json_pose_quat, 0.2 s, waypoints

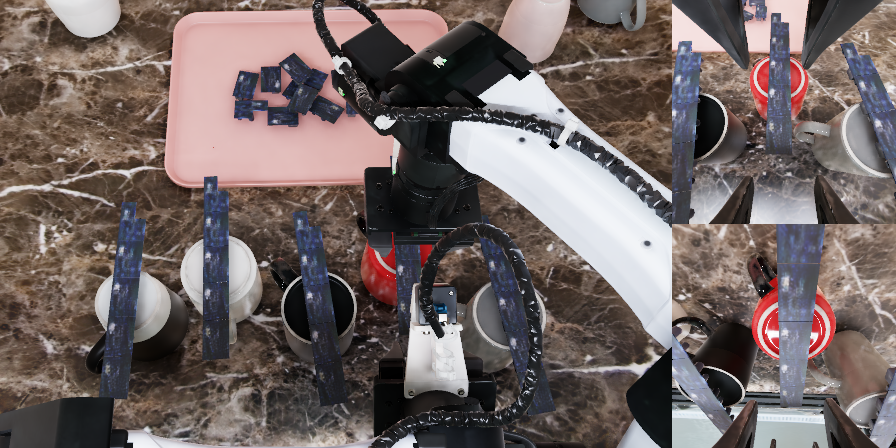R 242 -91 154, -13 1 -99, 3 -100 -2, 49. L 135 -102 141, 71 -1 -70, 3 -100 4, 43. Camera 5 -9 787, 38 -1 -93, 1 -100 2
{"right": {"position": [0.242, -0.091, 0.154], "rotation": [0.007, -0.998, -0.017, 0.065], "gripper": 0.049}, "left": {"position": [0.135, -0.102, 0.141], "rotation": [0.015, 0.922, 0.020, 0.387], "gripper": 0.043}}

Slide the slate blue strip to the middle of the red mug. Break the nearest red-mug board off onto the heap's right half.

{"right": {"position": [0.233, -0.095, 0.152], "rotation": [-0.004, -0.996, -0.013, 0.085], "gripper": 0.048}, "left": {"position": [0.132, -0.096, 0.143], "rotation": [-0.006, 0.921, 0.011, 0.390], "gripper": 0.042}}
